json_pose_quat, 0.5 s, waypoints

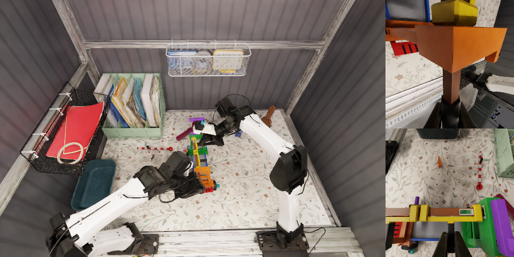R 360 13 207, -9 71 -70, 99 10 -3, 7. L 151 32 199, 6 -67 -74, 7 -73 67, 16. Camera -107 67 894, 63 -1 -78, -2 -100 0
{"right": {"position": [0.360, 0.013, 0.207], "rotation": [0.296, -0.623, -0.680, -0.249], "gripper": 0.007}, "left": {"position": [0.151, 0.032, 0.199], "rotation": [0.361, 0.931, 0.047, 0.017], "gripper": 0.016}}

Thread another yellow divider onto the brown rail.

{"right": {"position": [0.363, 0.012, 0.208], "rotation": [0.293, -0.623, -0.679, -0.255], "gripper": 0.000}, "left": {"position": [0.149, 0.029, 0.199], "rotation": [0.367, 0.929, 0.046, 0.013], "gripper": 0.000}}
